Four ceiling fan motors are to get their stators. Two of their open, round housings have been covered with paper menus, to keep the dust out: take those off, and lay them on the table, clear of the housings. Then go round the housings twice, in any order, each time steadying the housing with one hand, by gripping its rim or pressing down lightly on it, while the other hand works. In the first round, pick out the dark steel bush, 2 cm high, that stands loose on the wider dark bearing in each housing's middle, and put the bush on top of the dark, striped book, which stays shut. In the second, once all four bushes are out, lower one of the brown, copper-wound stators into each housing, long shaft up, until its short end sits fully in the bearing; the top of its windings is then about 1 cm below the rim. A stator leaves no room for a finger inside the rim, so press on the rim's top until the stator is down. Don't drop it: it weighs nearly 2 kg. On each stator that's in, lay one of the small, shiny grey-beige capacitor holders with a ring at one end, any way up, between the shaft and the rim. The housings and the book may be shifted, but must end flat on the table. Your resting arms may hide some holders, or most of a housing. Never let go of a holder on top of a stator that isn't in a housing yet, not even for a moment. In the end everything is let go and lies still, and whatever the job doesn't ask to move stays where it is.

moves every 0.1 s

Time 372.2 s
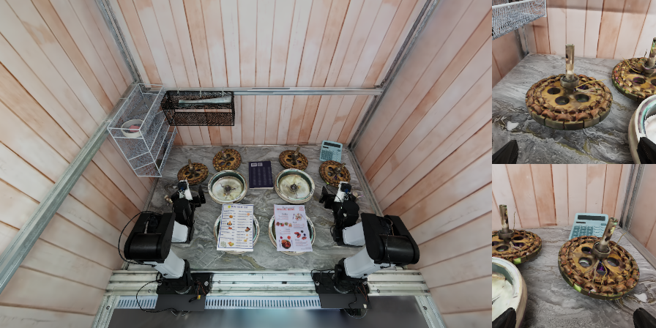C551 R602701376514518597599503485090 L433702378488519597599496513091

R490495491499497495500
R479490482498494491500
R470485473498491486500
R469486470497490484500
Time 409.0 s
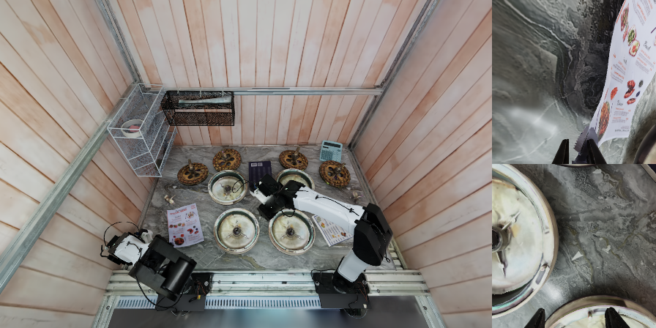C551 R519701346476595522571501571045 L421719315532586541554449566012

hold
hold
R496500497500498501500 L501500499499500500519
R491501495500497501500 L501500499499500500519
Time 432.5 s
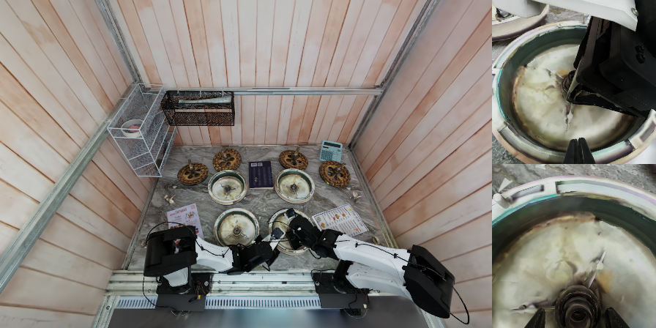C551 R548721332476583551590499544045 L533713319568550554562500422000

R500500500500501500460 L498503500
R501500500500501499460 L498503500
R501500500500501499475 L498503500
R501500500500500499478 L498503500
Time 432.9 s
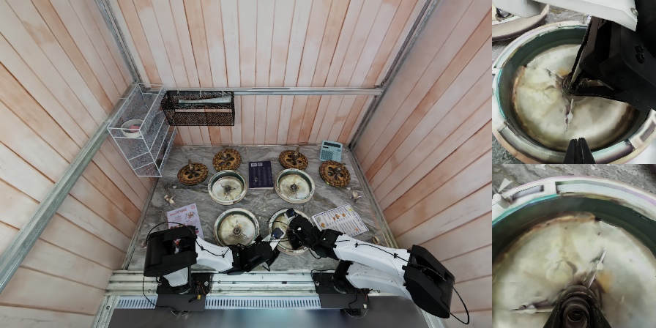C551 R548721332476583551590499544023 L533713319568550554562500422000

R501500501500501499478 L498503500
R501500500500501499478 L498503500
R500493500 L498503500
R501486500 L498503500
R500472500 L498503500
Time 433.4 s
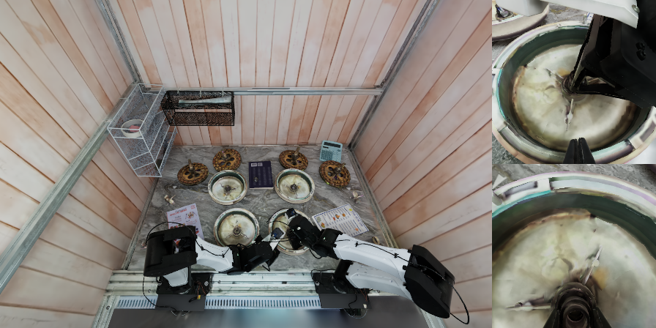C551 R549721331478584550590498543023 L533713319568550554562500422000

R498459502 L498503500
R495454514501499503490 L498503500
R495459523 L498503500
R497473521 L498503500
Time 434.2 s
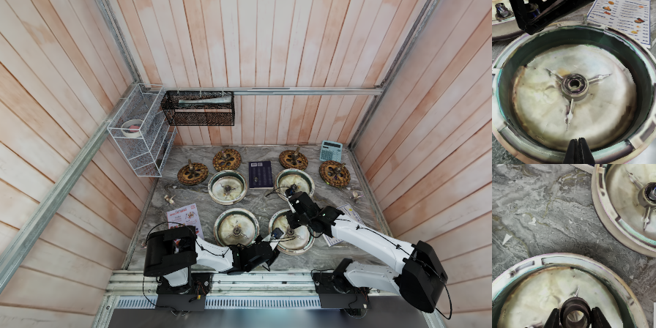C551 R546703346480584550592498540023 L533713319568550554562500422000

R478480539502494503490 L498503500
R478484540502495503490 L498503500
R477486542502495503490 L498503500
R476486544503495504490 L498503500
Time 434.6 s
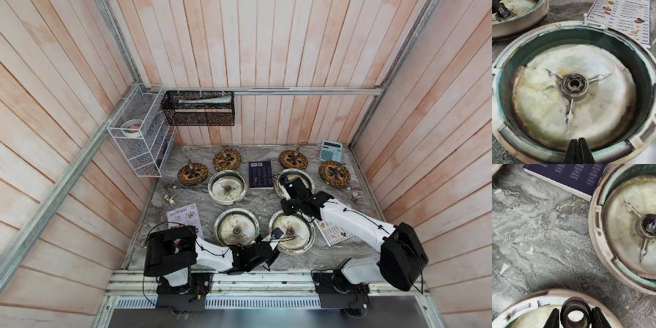C551 R542701358481585548591498540023 L533713319568550554562500422000

R475486547504496505490 L498503500
R480487534504496505490 L498503500
R479489534504496505490 L497495499
R478489537504496504490 L496487498
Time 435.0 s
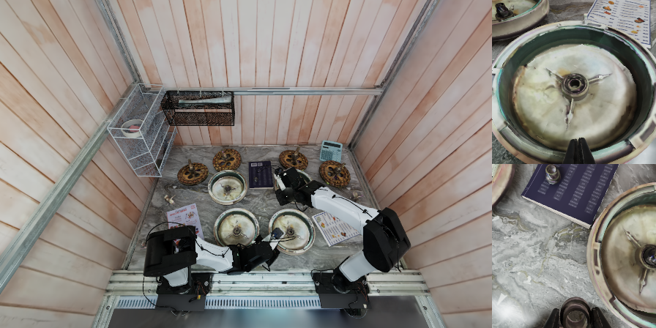C551 R538701369480585549591498541023 L533713318567551554562500422000

R476490546503496504490 L495479497
R481491536503497504490 L498478497
R482493534503496504490 L499474502500500497500
R482494535503496503490 L501469507499500495500
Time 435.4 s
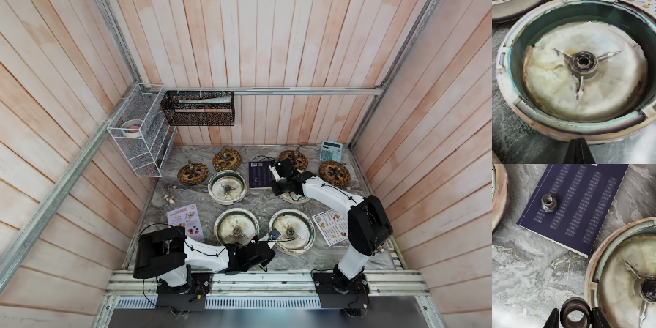C551 R534701380480585549591498541023 L526716318560561552562506422000

R478495544503497503490 L503459512500500492500
R483496533502497503490 L512452511502500487500
R485499531502497502490 L514450513502501486500
R487502533501497502490 L515449516502501486500
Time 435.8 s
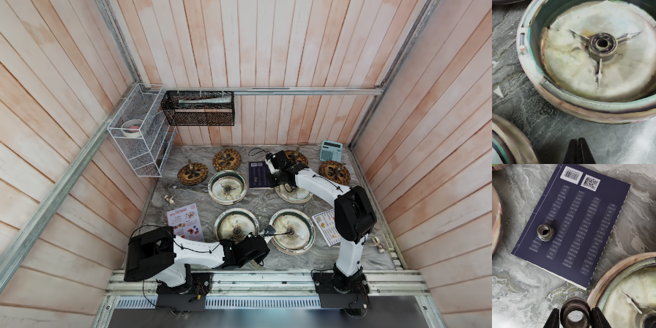C551 R530702391480584550591498540023 L520716320554567550563507423000

R484503543502497502490 L513445522502501485500
R488503532501497502490 L519445517504501483500
R489506530501496502490 L518448518504502484500
R489507531501496502490 L515452520503502485500
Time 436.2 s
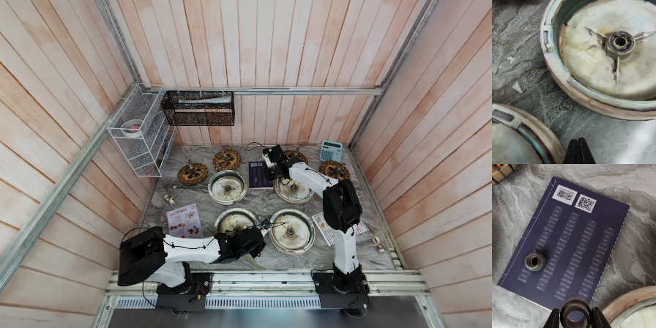C551 R528706401480584550592498540023 L516714324553570549564506423000

R487509540502496503490 L512450526503502486500
R489515542501497502490 L511448529504502485540
R490518540500497502490 L510451529504503487540
R490516537500497502490 L511453528505503487532
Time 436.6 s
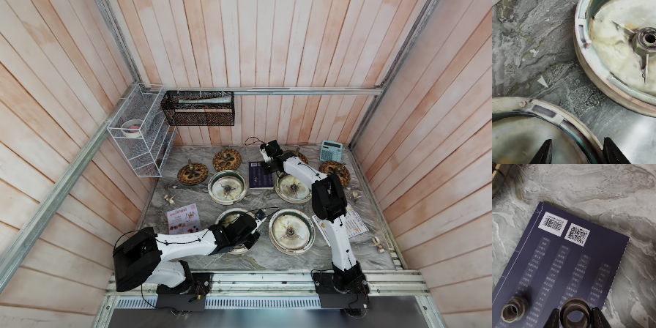C551 R525712416480584551592498540023 L509713331549575545566503425039

R492517532501496502490 L511453529506504487508
R493516526501496502490 L512453530507504487505
R494515522501496502490 L513452530508504487500
R494510517501496502490 L518451526509504486500
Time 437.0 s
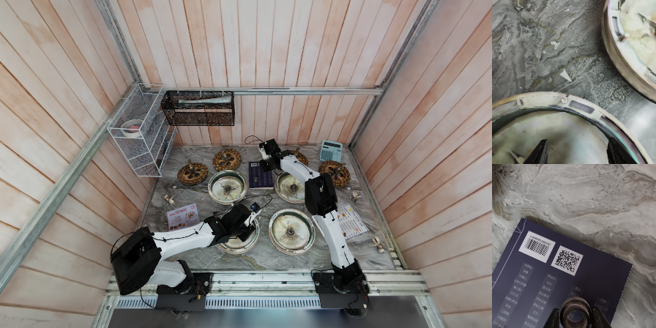C551 R524718424480584551592498540023 L504713336546579541566501425044

R495507511501496502490 L519453525510504486500
R495504506501497502490 L519454525510503486500
R494503504501497503490 L518454526510503487500
R494503504501497503490 L520454526511503487500
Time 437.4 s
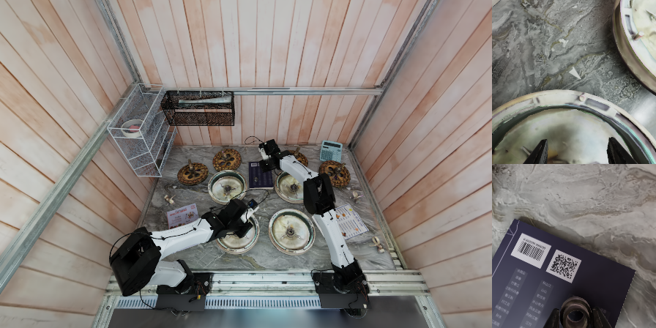C551 R524720425480584550592498540023 L501712339546580539566499425044

R494505504501497503490 L521455526512503487500
R494506504501497503490 L520458525512502487500
R494507505502497503490 L520459526511502488500
R495508504502497502490 L520459527512502488500
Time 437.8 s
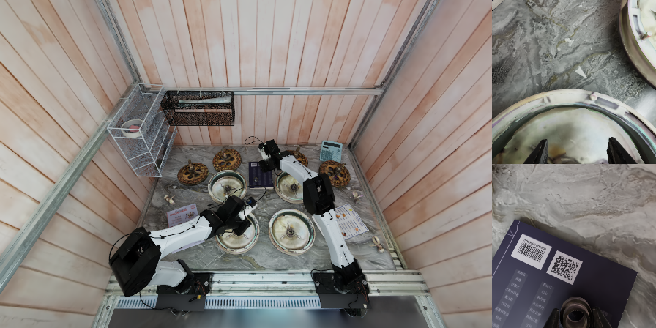C551 R524721425480584551592498540023 L500712340545581537566498425044

R495507504501497502490 L522458526512502487500
R495506503501497502490 L523458523513502487500
R495505503501497502490 L525459522513502487500
R495503503501497502490 L525458522513502487500
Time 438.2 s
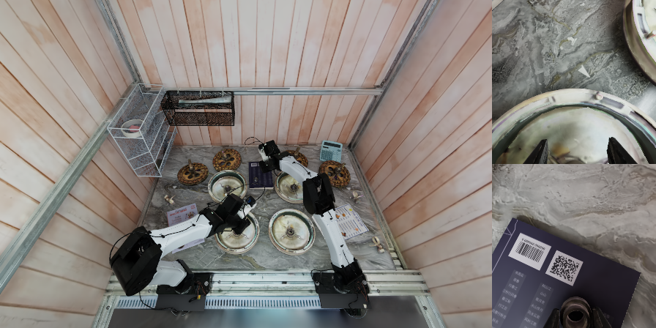C551 R524722425480584550592498540023 L499712341545581536565497424044

R495503503501497502490 L526458522514501487500
R496503503501498502490 L525458522514501487500
R497502502 L523461521513501488500
R499500502 L518469517511501489500
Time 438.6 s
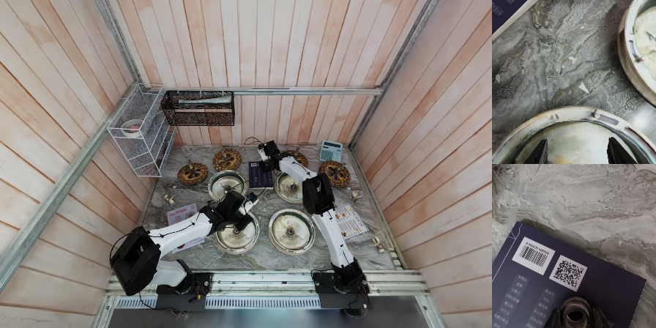C551 R523722426477583551591499542023 L502706344549577540565498424044

L514477512509501491500
L510483508507501493500
L506489505505500496500
L503494503502500498500
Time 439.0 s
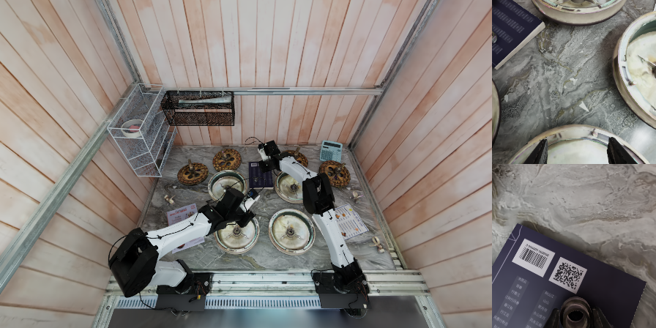C551 R523723426477583551591499542023 L505702347554571544564499423044

L501499501
hold
hold
R500501499500500500516 L490501511498500502500
R500501499500500500516 L481501522496499504500
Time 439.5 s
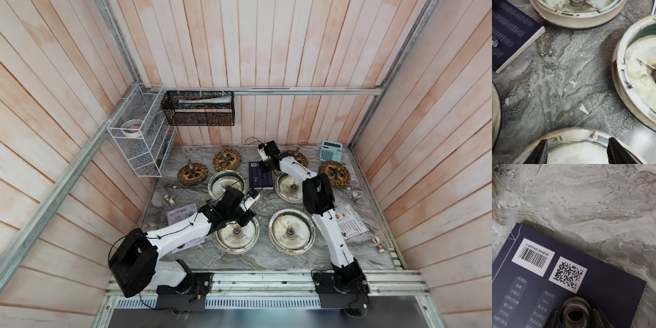C551 R523723426477583551591499542031 L504700348555570545564499423044

R502486495500500500514 L474502530494499506500
R504470491 L471508529492501508500
R504470492 L480514513492503508500
R498462481502496502500 L480516509491504508500
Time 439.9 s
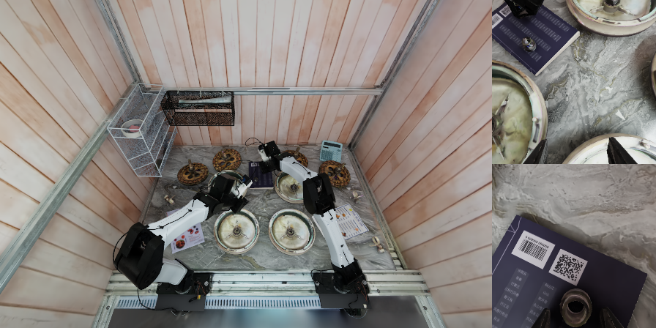C551 R524723424478584549591499542038 L497698360551573546567501426044

R491455474505492504500 L479515511490504508500
R489455477506492505500 L482513510491503506500
R480450480511489508500 L479513513491501506500
R473452477513486510500 L480514510490502507500
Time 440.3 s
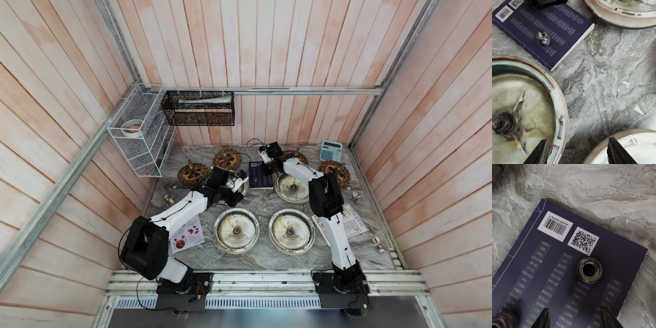C551 R524717416473583548588501548038 L491698366547577543566501425044

R474460474511486509500 L482514509490502506500
R470459474512484510500 L479514512490502506500
R468457474514483512500 L479515510489502506500
R472460474513484511500 L481515510489502506500
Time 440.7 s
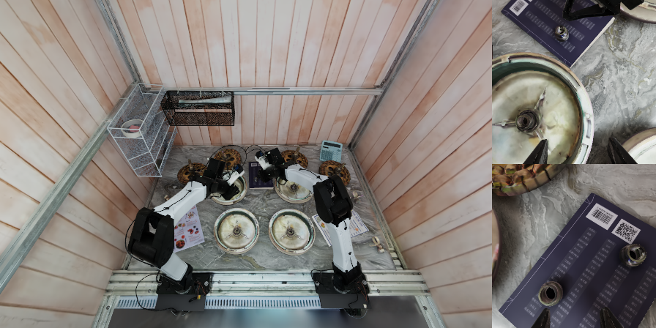C551 R518715407462579548581503559038 L486698373544580541567501425044

R469460472514484512500 L480517510489502506500
R467460471515483513500 L480518509489502506500
R469463472514484512500 L481519507489502506500
R467465471514483513462 L481521507489501506500
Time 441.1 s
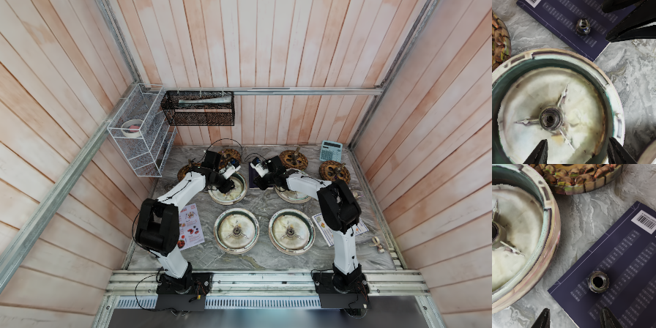C551 R511712395448572546570505572027 L480699381540584538567502425044

R466466472515483513462 L482523506489501506500
R468469471514483512484 L483524506490501506500
R474469482512488510500 L487522500490501505500
R477470487511490510500 L489521498491501505500
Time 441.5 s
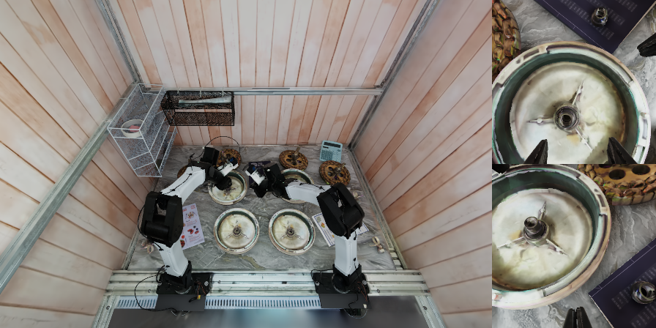C551 R504711386437565542559504581000 L477702385537586534566502425044

R480473489510491509500 L490519497491501504500
R481477486509491508500 L490519499492500504500
R481478486509492507500 L489520498492499504500
R483477489508493507500 L490519497492499504500
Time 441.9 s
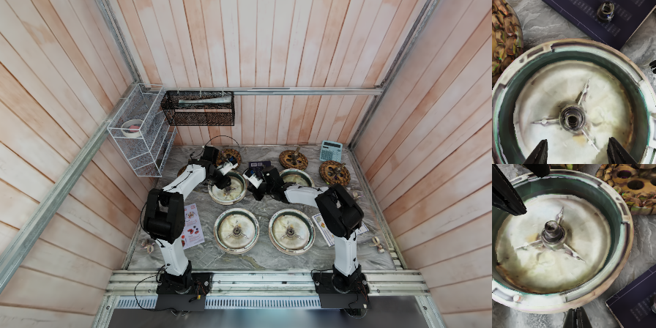C551 R500712382432561541554503584000 L476704387536587533565502424045

R485477491508494507500 L491518496492499504500
R486477493507494507500 L491517496493499504500
R487478492507495506500 L491517496492499504500
R487479491506495506500 L491517496492499504500
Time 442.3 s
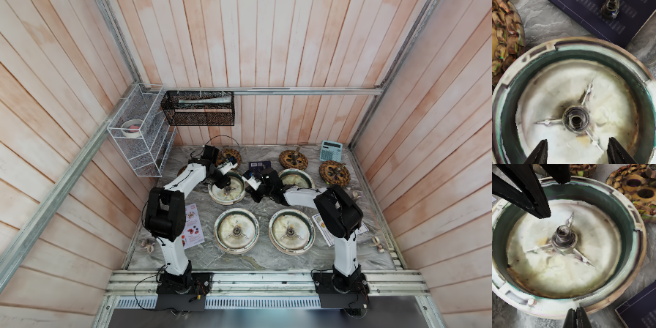C551 R498712381429558540551502586000 L475705388535588532565502424045

R488481491506495505500 L491517496492499504500
R490480494505496505500 L491517493493499504500
R492479497505497504500 L492516492493499503500
R493479498504497504500 L493516492493499503500
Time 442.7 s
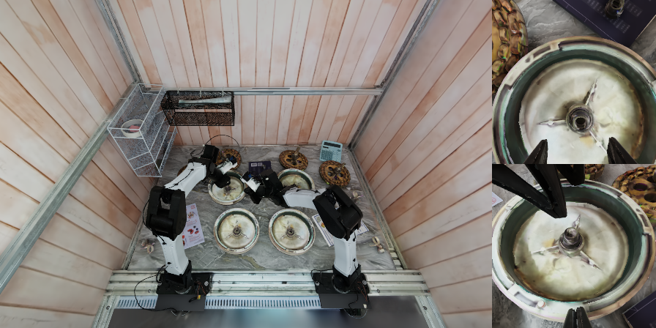C551 R497712379428557539549502587000 L474705389534589532565503424045

R494480497504497504500 L493516491493499503500
R494480497504498504500 L493516491493499503500
R495481498504498503500 L494514492493499502500
R496484499503499502500 L496510494495499501500
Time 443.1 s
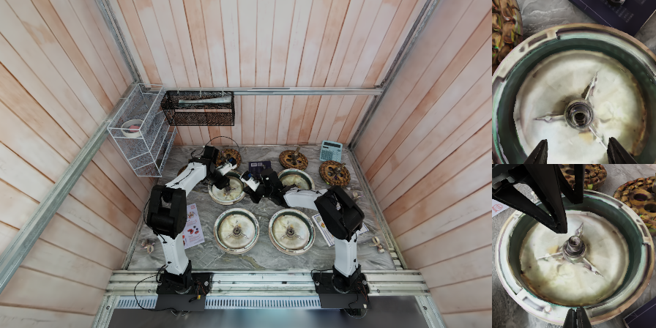C551 R495708379426554539547500588000 L473708388532591528566500424045

R498492500 L498506496497500501500
L500501498
hold
hold
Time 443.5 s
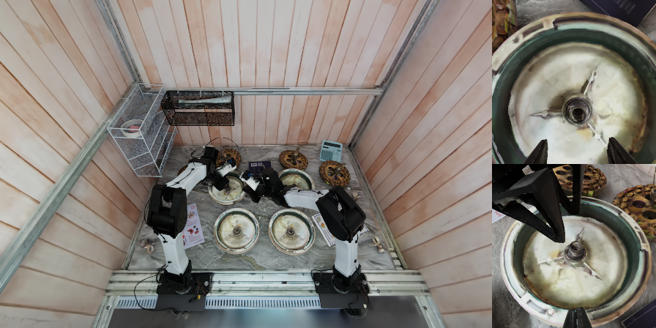C551 R495707378425553540547500588000 L472709387531591526566499425045

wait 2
R497508503 L503509502
R495514504 L505516503
R493518506 L506522504
R494520506 L505524503
R497519505 L504521503
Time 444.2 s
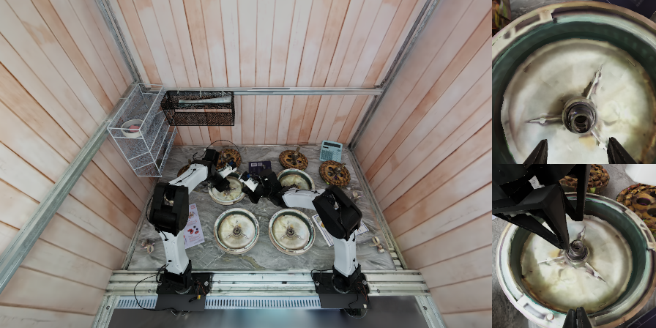C551 R494709379425553539546500589000 L472714388531592526566499425045

R498515504 L505516503
R499511504 L505510503
R500513503 L506510502
R500515502 L506511501
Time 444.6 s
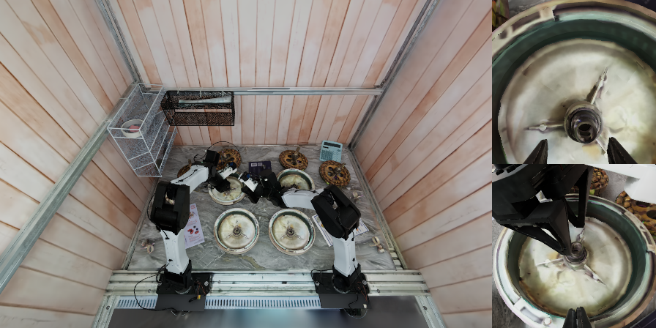C551 R493710379424552540546499589000 L473717389531591527566500425045

R500518501 L506513500
R501519501 L506515500
R501519501 L505513500
R502518500 L505509500
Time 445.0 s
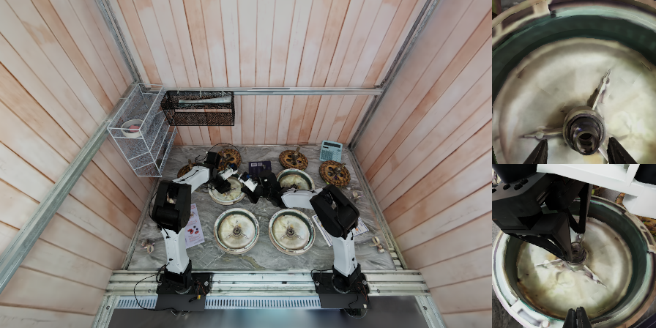C551 R493710380424551540546499589000 L473720389531591527565500424045

R502517500 L504506499
R502516500 L504505499
R502517499 L504505498
R502517499498501498500 L504505498
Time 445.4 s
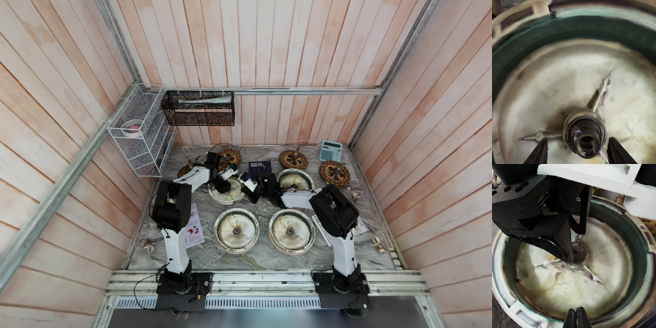C551 R493711380424551540546499589000 L473720389531591527565500424045

R503515499 L504504498
R503510499 L502503500
R503507499 L501501500
R503507499
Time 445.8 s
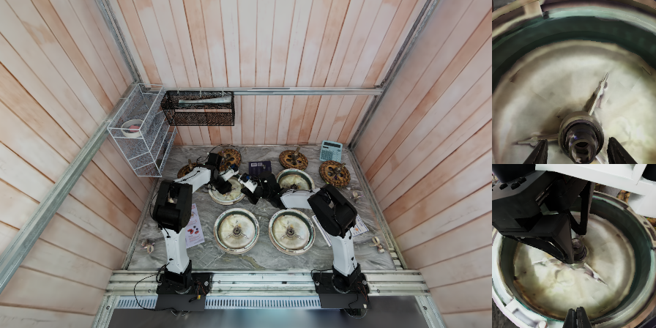C551 R493713380424551540546499589000 L474721389531591527566500425045

R502507499
R502507499
R502507498
R502507498
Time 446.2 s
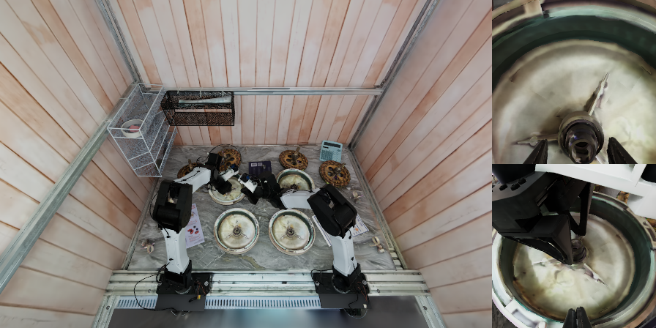C551 R493713380424551540546499589000 L474721389531591527566500425045

R502506498
R502506498
R502506498
R502506498
R502506498
R502506498
R502506498
R502506498
R502506498
R502506498
R502506498 L500500500500500500460
R502505498 L500500500500500500460
R502505499 L500500500500500500474
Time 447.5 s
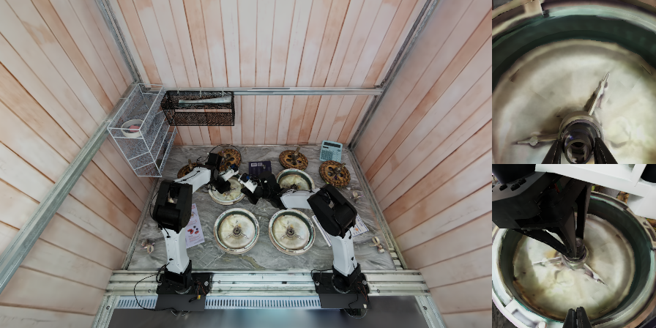C551 R493713380424551540546499589000 L474721389531591527566500425024

R502505499 L500500500500500500477
R502505499 L500500500500500500477
R502505499 L500500500500500500477
R502504499 L500493500
R502505499 L500486500
R502505499 L500472500
R502505499 L500458502
R502504499 L507449513502500498490
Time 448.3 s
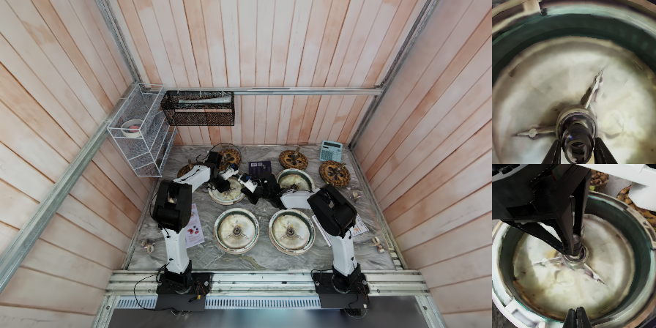C551 R493713380424551540546499589000 L474718389530592524566498425024

R502505499 L513445521503501497490
R502505499 L512457517503501497490
R502505499 L517472517499502497490
R502505499 L520486515495502497490
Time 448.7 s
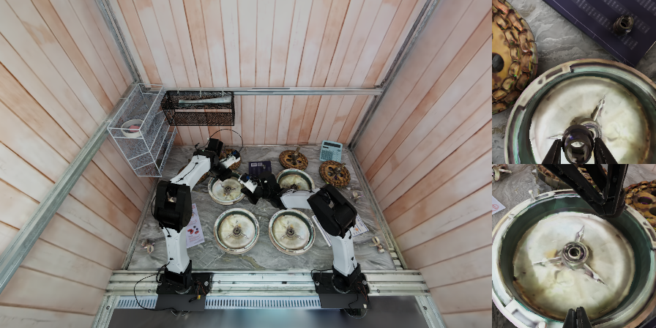C551 R493713380424551540546499589000 L478704397532590529565501424024

R502505499 L520490515494502497490
R502505499 L525488518496502496490
R502505499 L529487519497501495490
R502504499 L527489517497501495490
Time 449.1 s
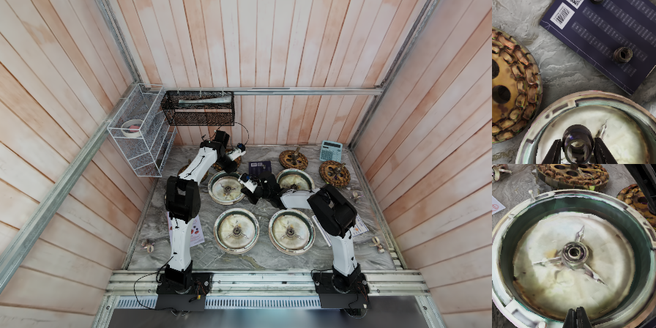C551 R493713380424551540546499589000 L484701404534590527564499423024

R502505499 L531498514497501495490
R502505499 L533504511496501496490
R502504499 L531506510497501497490
R503496498 L534511505498500497490
